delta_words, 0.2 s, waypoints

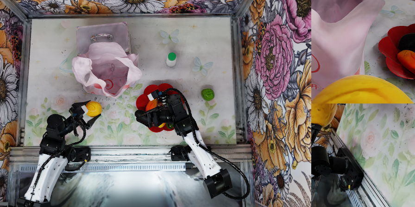R -51 1198 135, -90 44 5, 42 83 37, 90. L -278 1199 167, 75 30 59, 61 4 -79, 75. Camera 1410, 0 99 16, 100 0 0

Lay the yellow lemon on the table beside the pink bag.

R right 6 down 3 tipaway 4 ccw 2 tipright 5 close 2 L left 32 down 5 tipnear 4 ccw 3 tipleft 2 close 40
